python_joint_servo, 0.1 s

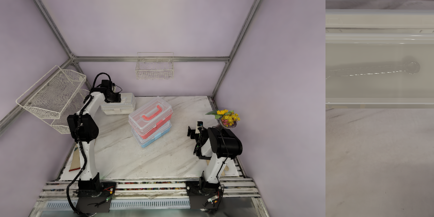R joints -6 110 16 74 -5 -2, 380 -323 32, 94 0 -35, 0 -100 0, 91. L joints -1 134 127 -51 -2 -2, 588 306 129, 54 3 -84, 5 -100 0, 60. Camera -55 -61 801, 63 -1 -77, -1 -100 1
right.servo_j([-0.108, 1.917, 0.282, 1.284, -0.089, -0.039])
right.gripper.move(0.091)
left.servo_j([-0.016, 2.347, 2.223, -0.887, -0.028, -0.042])
left.gripper.move(0.060)

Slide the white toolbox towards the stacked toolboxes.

right.servo_j([-0.103, 1.915, 0.281, 1.284, -0.090, -0.039])
right.gripper.move(0.092)
left.servo_j([-0.027, 2.329, 2.184, -0.931, -0.050, -0.096])
